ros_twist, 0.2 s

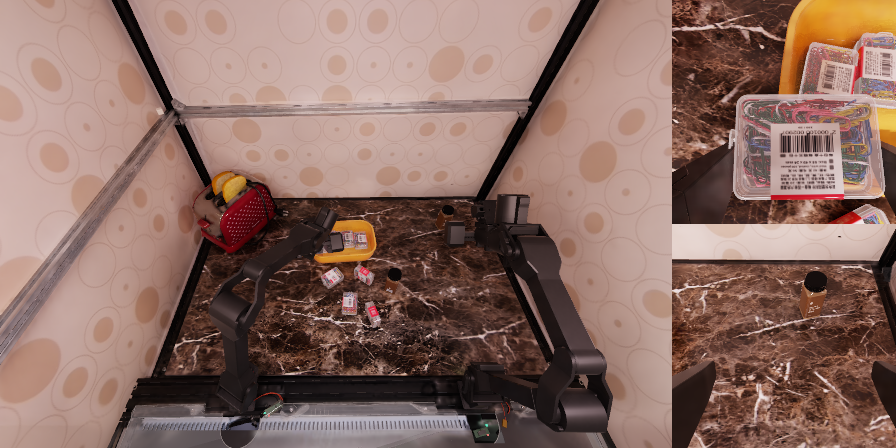R 350 -312 285, 76 -2 -65, -1 -100 1, 86. L 419 132 105, 52 9 -85, 17 -99 0, 65. Camera -124 55 876, 64 0 -77, -1 -100 -1

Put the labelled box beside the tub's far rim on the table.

right_twist: {linear: {x: 0.000, y: 0.000, z: 0.000}, angular: {x: 0.00, y: 0.00, z: 0.00}}
right_gripper: {position: 0.086}
left_twist: {linear: {x: -0.139, y: 0.114, z: -0.038}, angular: {x: 0.00, y: -0.01, z: 0.11}}
left_gripper: {position: 0.053}
